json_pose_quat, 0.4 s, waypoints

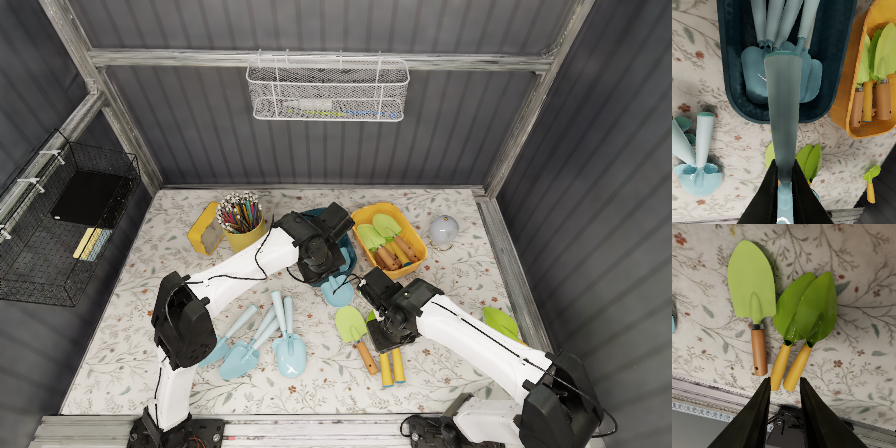R 181 -161 98, 11 5 -99, 33 -94 -1, 33. L 338 -24 138, 25 -17 -95, 37 -90 25, 15. Camera -106 -40 893, 62 -1 -79, -1 -100 0
{"right": {"position": [0.181, -0.161, 0.098], "rotation": [0.013, -0.984, -0.169, -0.059], "gripper": 0.033}, "left": {"position": [0.338, -0.024, 0.138], "rotation": [0.110, 0.968, 0.201, 0.105], "gripper": 0.015}}

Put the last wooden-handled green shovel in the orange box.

{"right": {"position": [0.170, -0.117, 0.091], "rotation": [0.012, -0.980, -0.190, -0.061]}, "left": {"position": [0.461, -0.024, 0.136], "rotation": [0.221, 0.943, 0.225, 0.108], "gripper": 0.000}}
